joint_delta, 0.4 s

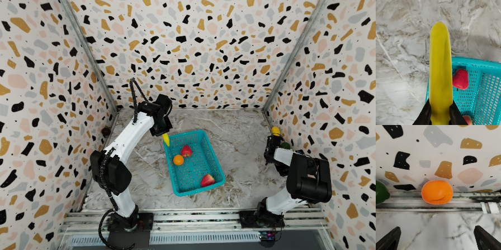R joints -17 91 42 -21 49 63, 243 -512 67, -1 -79 -61, -100 0 1, 94. L joints -24 102 104 -74 -6 -46, 364 164 222, 33 -4 -94, 37 -92 17, 19. Camera -125 59 857, 64 -3 -76, -2 -100 2

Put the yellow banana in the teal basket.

L346659654457487200495
